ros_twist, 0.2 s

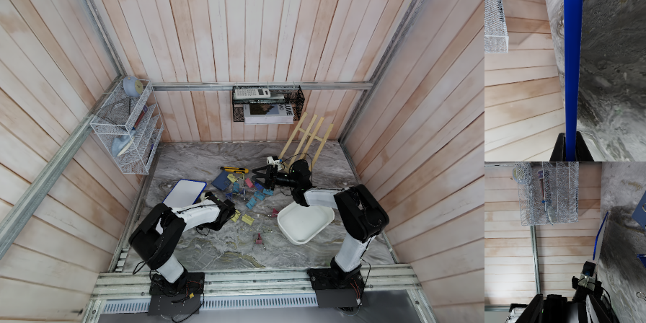R 360 -3 203, 23 97 -1, -3 0 -100, 44. L 242 294 98, 42 79 -46, -17 -43 -89, 6. Camera -121 65 884, 63 -2 -78, -3 -100 0

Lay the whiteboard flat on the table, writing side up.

right_twist: {linear: {x: 0.000, y: 0.000, z: 0.000}, angular: {x: 0.00, y: 0.00, z: 0.00}}
right_gripper: {position: 0.045}
left_twist: {linear: {x: 0.002, y: 0.000, z: -0.001}, angular: {x: -0.02, y: 0.00, z: 0.00}}
left_gripper: {position: 0.000}
